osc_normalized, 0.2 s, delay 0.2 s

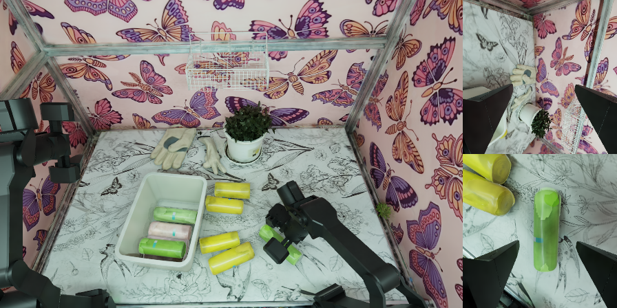R 197 -208 83, 14 15 -98, 70 -71 -1, 76. L 357 340 375, 78 -2 -62, 62 -3 78, 86. Camera -121 -52 883, 63 0 -77, -2 -100 -1

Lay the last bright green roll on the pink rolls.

[0.016, 0.007, -0.076, 0.000, 0.000, 0.000, -0.61, 0.000, 0.000, 0.000, 0.000, 0.000, 0.000, -0.99]
